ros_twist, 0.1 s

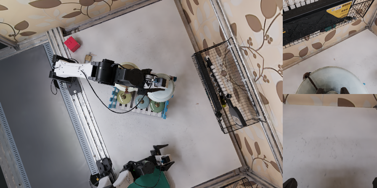R 371 -302 85, 92 -7 -39, -5 -100 7, 90. L 431 44 422, 75 -45 -49, -52 -86 0, 18. Camera 326 3 1296, 2 5 -100, 93 -36 0

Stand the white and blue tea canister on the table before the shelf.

right_twist: {linear: {x: 0.000, y: 0.000, z: 0.000}, angular: {x: 0.00, y: 0.00, z: 0.00}}
right_gripper: {position: 0.090}
left_twist: {linear: {x: 0.000, y: 0.000, z: 0.000}, angular: {x: 0.00, y: 0.00, z: 0.00}}
left_gripper: {position: 0.000}
